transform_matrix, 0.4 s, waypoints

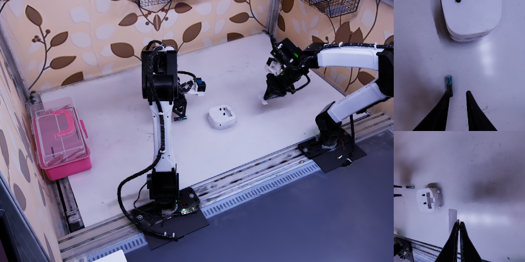R 215 -190 101, 39 29 -87, -16 -91 -38, 1. L 328 99 55, -14 -26 -96, -96 26 7, 28. Camera -621 516 950, 64 -33 -69, -45 -89 0
right matrix: 0.906 -0.161 0.392 0.215 -0.288 -0.912 0.291 -0.190 0.311 -0.376 -0.873 0.101; gripper: 0.001
left matrix: -0.229 -0.963 -0.140 0.328 -0.931 0.259 -0.257 0.099 0.284 0.071 -0.956 0.055; gripper: 0.028

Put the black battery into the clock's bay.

right matrix: 0.903 -0.162 0.398 0.217 -0.291 -0.912 0.289 -0.190 0.316 -0.377 -0.871 0.103; gripper: 0.000
left matrix: -0.235 -0.969 -0.076 0.346 -0.938 0.247 -0.244 0.097 0.255 0.014 -0.967 0.070
